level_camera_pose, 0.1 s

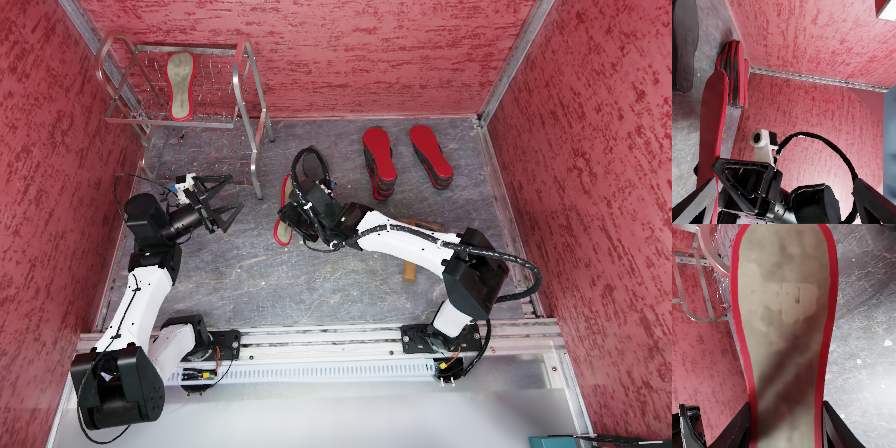R -110 783 420, -60 68 43, 64 73 -26, 50. L -229 688 431, 78 6 63, -4 -99 14, 94. Camera 955, 1 89 46, 100 -1 0
R472696355440568543564573474050 L443672358578506563496401514094

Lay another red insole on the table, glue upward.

R479710348472585544591538484029 L444673354587501549500400503095
